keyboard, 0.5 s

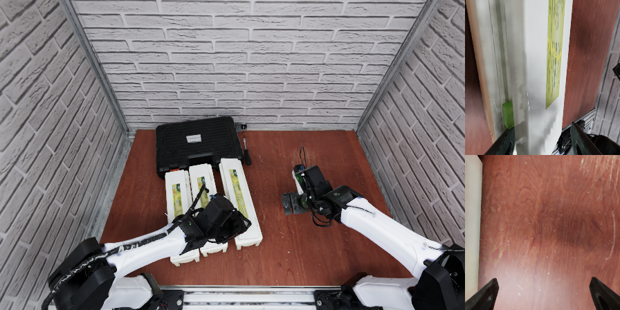R 233 751 402, -10 86 50, 98 0 20, 97. L 41 777 315, 64 70 32, 69 -70 17, 52. Camera 885, 1 78 62, 100 -1 0

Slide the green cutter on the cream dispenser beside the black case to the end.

L> a12 f2 w55 x1
